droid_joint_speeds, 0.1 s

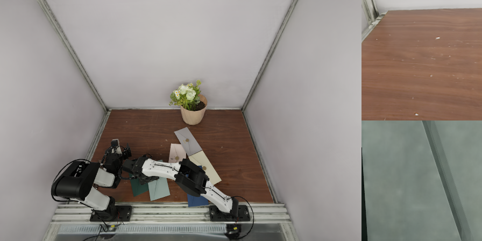R joints 70 135 110 -61 12 51, 180 119 21, 18 -5 -98, 32 -94 10, 55. L joints -5 92 9 70 -18 2, 350 327 95, 95 22 -23, 21 -97 -9, 91. Camera -107 -60 903, 63 0 -77, 0 -100 -1

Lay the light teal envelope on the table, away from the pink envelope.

[0.01, 0.00, 0.01, 0.00, 0.00, 0.01, 0.45, 0.00, 0.00, 0.00, 0.00, 0.00, 0.00, 0.00]
